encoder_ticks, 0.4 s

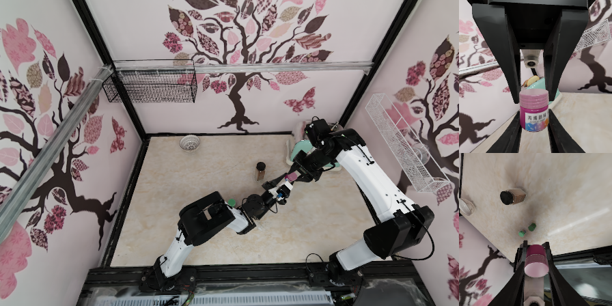R joints 17 89 95 -82 -18 57, 286 -166 253, 13 37 -92, -59 -72 -37, 34. L joints -59 123 56 81 -10 24, 296 -154 213, 62 -74 25, -64 -67 -37, 32. Camera -125 74 890, 64 -1 -77, -2 -100 -1
2236,3063,3133,1116,1841,2691,34,1381,3442,2684,2975,1930,2326,32

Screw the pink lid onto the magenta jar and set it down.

2236,3063,3133,1112,1844,2701,20,1380,3439,2683,2970,1926,2324,20
